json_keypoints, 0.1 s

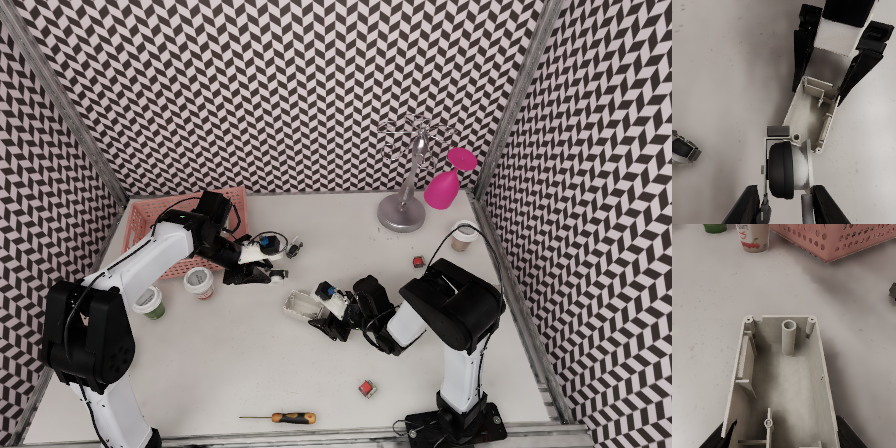R 287 -51 30, 45 77 -46, 87 -50 1, 56. L 341 57 150, -2 -65 -76, -99 13 -9, 31. Camera -147 -36 874, 64 -9 -76, -14 -99 0
{"right": {"points": [233.7, -142.9, 85.4, 254.5, -31.8, 29.9, 320.1, -69.5, 30.6]}, "left": {"points": [343.3, 135.3, 241.6, 316.0, 60.7, 148.1, 366.1, 54.0, 152.6]}}

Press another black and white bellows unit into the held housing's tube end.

{"right": {"points": [233.8, -142.9, 85.4, 272.4, -42.1, 30.2, 302.6, -59.5, 30.6]}, "left": {"points": [355.3, 89.3, 203.9, 311.2, 23.2, 113.3, 329.1, 14.3, 113.4]}}
